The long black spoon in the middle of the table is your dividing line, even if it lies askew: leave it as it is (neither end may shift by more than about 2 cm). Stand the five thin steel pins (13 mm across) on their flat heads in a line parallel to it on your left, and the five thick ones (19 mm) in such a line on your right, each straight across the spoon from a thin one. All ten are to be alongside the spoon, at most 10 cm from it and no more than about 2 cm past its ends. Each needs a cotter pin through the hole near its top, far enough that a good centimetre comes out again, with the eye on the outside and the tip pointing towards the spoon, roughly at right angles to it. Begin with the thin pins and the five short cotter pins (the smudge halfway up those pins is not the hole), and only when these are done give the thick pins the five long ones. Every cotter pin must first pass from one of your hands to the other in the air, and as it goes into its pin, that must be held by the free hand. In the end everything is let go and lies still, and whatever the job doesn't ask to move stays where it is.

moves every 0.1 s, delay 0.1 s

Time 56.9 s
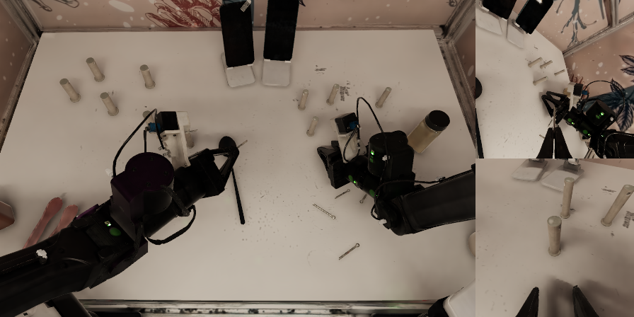C563 R551670342463554576590500544035 L502628317568527568554418478002

R483498527 L505507491496504503499
R485499519501500501500 L503511493497503504499
R488501515 L503510494497502503499
R491502511 L504507494498502502499
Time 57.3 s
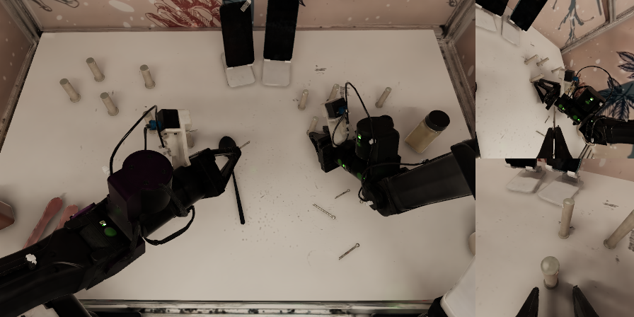C563 R548669350463551577590498544035 L503627316570528566554419478002

R491500510500500502500 L504506495
R492499507 L503505496
R493500504 L501504498
R493498503 L500504499
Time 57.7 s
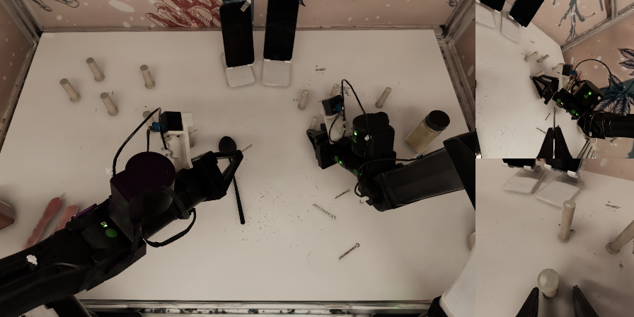C563 R547670352463552577590498544035 L504628314570529565554419478002

R493497504 L500503500
R493497504 L500503500
R493497504 L500503500
R494497503 L500502500
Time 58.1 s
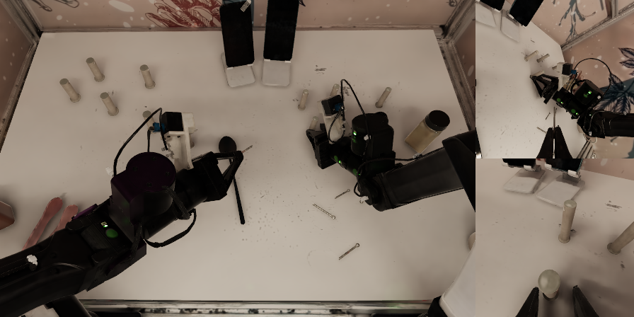C563 R547670352463551577590499544035 L504628314570530565554419478002

R497498502
hold
hold
hold
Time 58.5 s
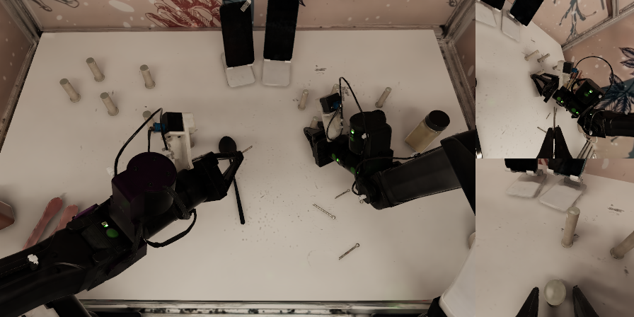C563 R545669353462551578590500544035 L504629314570530564555419478002

R500501499499500499465
R500501499499500499465
R500501499499500499486
R501501499499500499488
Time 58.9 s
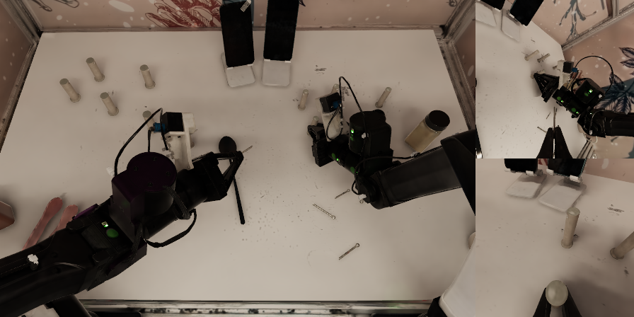C563 R545669353462551578590500544013 L504629314570530564555419478002

R501501499499500499488
R501501499499500499488
R501501498
R501501498
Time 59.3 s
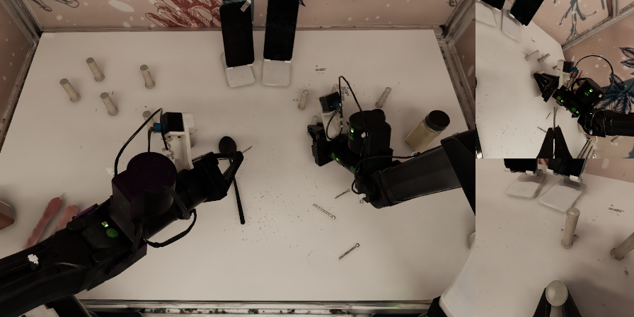C563 R545669353462551577590500544013 L504629314570530564555419478002

R501491498
R501480498
R493460491500492499490
R485441486502485500490
R467437473503469500490 L500501499
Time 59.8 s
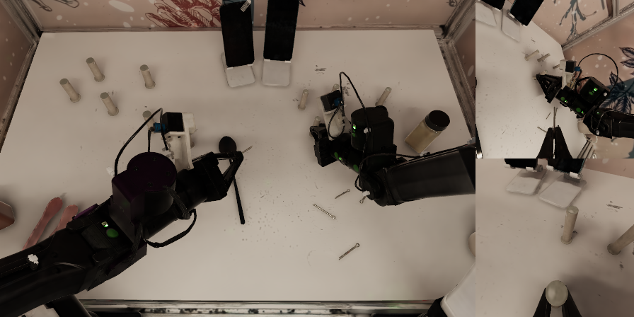C563 R546665351463555575589500545013 L504629314570530564555419478002

R452445460503455500490 L501501498
R444461448501445500490 L501501498
R442472439499441500490 L501501498
R448477441499448502490 L501501499
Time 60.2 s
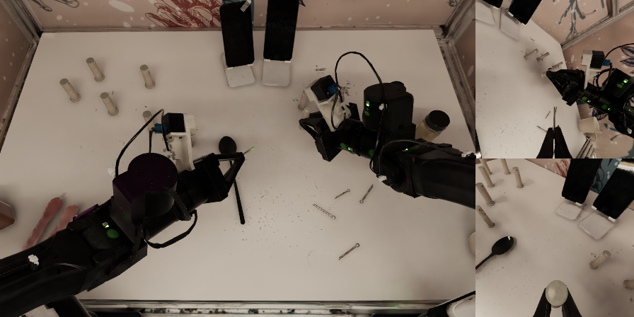C563 R534649343438553558567498574013 L504629314571530564554419478002

R454475446501456504490 L501500499
R461479453502469505490 L500501499
R466481461503479505490
R472483470503487505490
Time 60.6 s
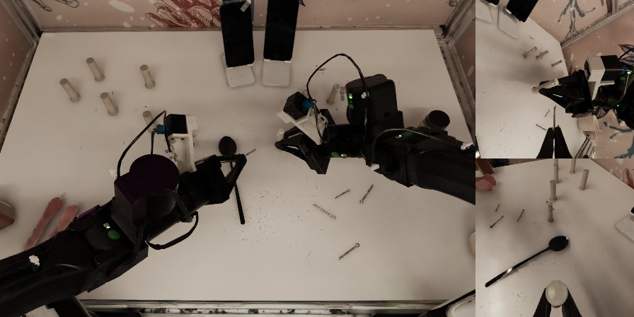C563 R519645327421555526532501595013 L505629313572530563554419477002

R477484477503492505490 L499500501
R487487486503496505490
R494490492502498504490
R498491499503500504490
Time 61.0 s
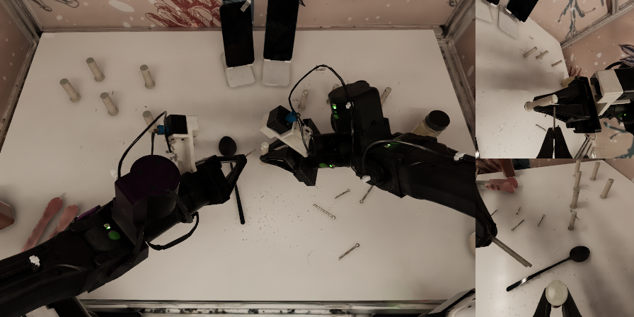C563 R514644322419554521526501597013 L505629313571530563554419478002

R498489501503500504490
R498489501503500504490
R498489501503499504490
R498490501503499504490
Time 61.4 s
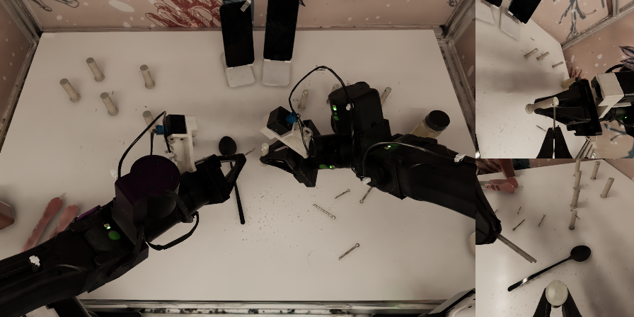C563 R514643322418553522527501596013 L505629313571530564555419478002

R498493500502499503490
R499496499
R499498499
hold
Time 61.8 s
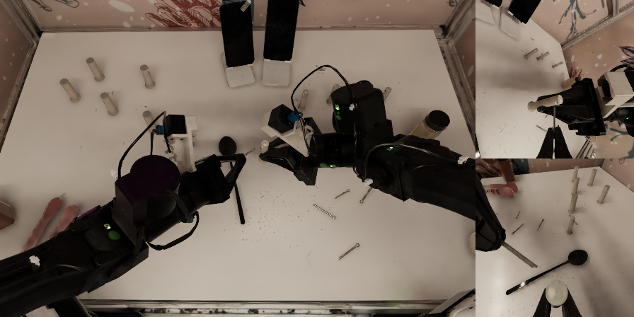C563 R514641322417551523527499596013 L505629313571530564555419478002

hold
hold
hold
hold
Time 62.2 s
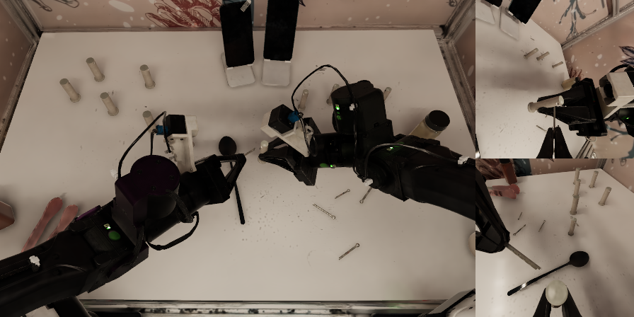C563 R513641321417551522526499597013 L505629313571530564554419478002

hold
L503501500
L506501500
L506501500
L505498502
L503494505
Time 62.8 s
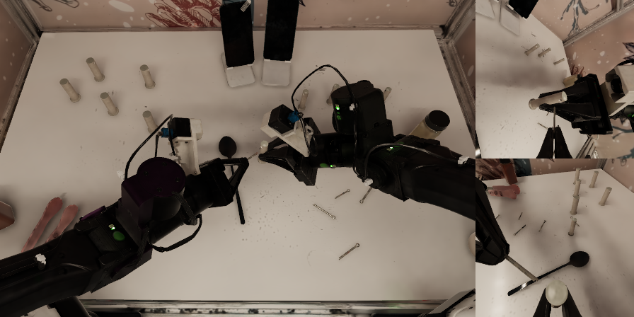C563 R513641321417551522526500597013 L506631312571532563556420479002

L503493505
L503492505
L503490505502499498499
L503490505502499498499
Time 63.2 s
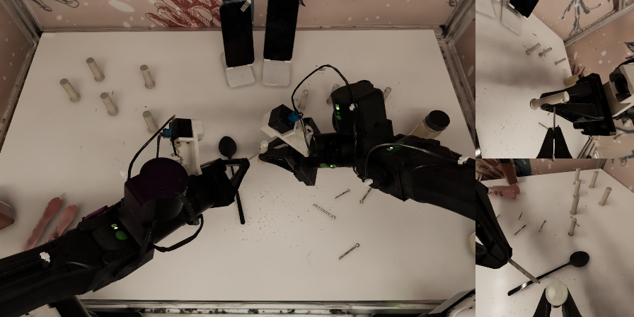C563 R513641321417551522526500597013 L506632313570533563556420479002

L503490505502499498499
L504489505502499498499
L504489505502499498499
L504489505502500497499
L503492504
